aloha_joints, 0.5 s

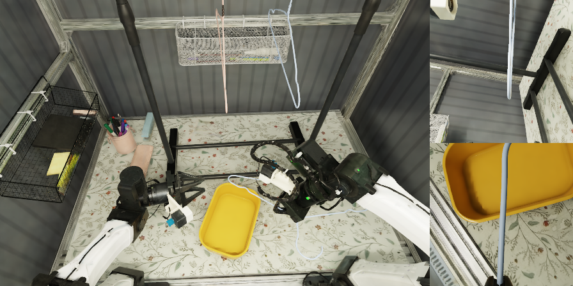R joints 40 67 74 -74 -16 -3, 155 -109 239, 9 46 -88, 75 -61 -25, 3. L joints -12 61 26 27 65 84, 235 99 240, 22 -97 -6, -22 1 -97, 37. Camera -133 51 871, 64 0 -77, -3 -100 -3
[-0.216, 1.063, 0.455, 0.479, 1.131, 1.471, 0.40, 0.707, 1.175, 1.299, -1.296, -0.279, -0.057, 0.04]

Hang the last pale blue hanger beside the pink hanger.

[-0.267, 1.056, 0.429, 0.422, 1.143, 1.513, 0.39, 0.691, 1.128, 1.279, -1.385, -0.311, -0.152, 0.00]
